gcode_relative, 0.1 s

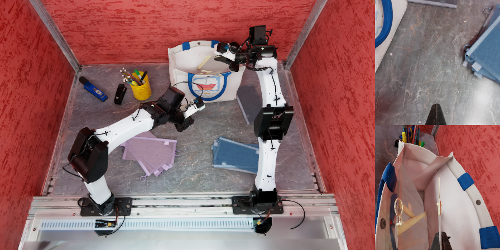R 546 -155 265, 37 80 -47, 89 -15 43, 2. L 323 -45 140, 26 -59 -77, -92 -40 0, 0. Camera -142 -30 982, 47 0 -88, -1 -100 -1

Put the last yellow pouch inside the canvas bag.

T1 G91 G1 X0.1 Y-0.1 Z0.6 A0.1 B-0.1 C0.0 S0.0
